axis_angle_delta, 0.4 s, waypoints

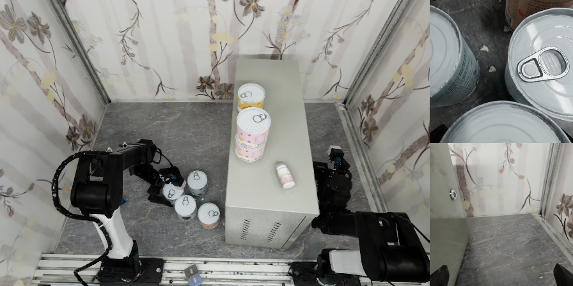R 355 -327 163, 99 -12 -8, -12 -99 -3, 94. L 263 194 30, -21 -59 -78, -94 33 1, 93. Camera -118 14 926, 56 3 -83, 3 -100 -2

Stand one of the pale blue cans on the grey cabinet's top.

right position: 0.0 0.0 0.0; rotation: 0.60 -0.53 0.60 0.1
left position: -0.3 -0.1 -0.1; rotation: 0.03 0.94 0.33 0.7; gripper: 9.4
